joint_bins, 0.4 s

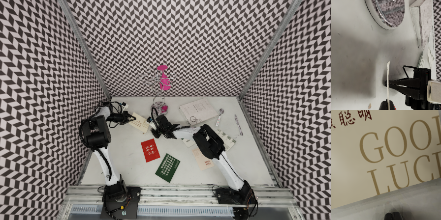R joints 47 140 98 1 -10 -8, 402 173 13, 37 66 -65, 87 -50 -2, 0. L joints 17 126 93 -54 59 15, 445 294 95, 28 -81 -51, -13 -56 82, 1. Camera -99 52 871, 63 3 -78, 2 -100 -2

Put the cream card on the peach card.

128 127 128 123 128 128 0 129 130 133 124 130 128 0
